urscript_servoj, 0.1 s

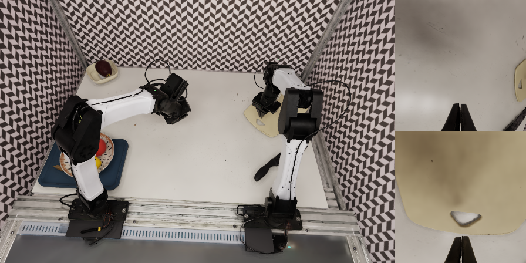R joints 0 126 103 -67 -2 39, 423 -306 56, 0 1 -100, -64 -77 0, 0. L joints -38 103 77 -32 0 -64, 358 29 114, 40 -31 -86, 35 -82 46, 0. Camera -193 -28 844, 55 0 -84, 4 -100 3
servoj([-0.0030, 2.1964, 1.7909, -1.1656, -0.0274, 0.6744]) # right
rq_move(255) # right
servoj([-0.6665, 1.8059, 1.3377, -0.5628, -0.0060, -1.1234]) # left
rq_move(255) # left

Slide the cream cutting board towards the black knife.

servoj([-0.0095, 2.2064, 1.7264, -1.0908, -0.0228, 0.6676]) # right
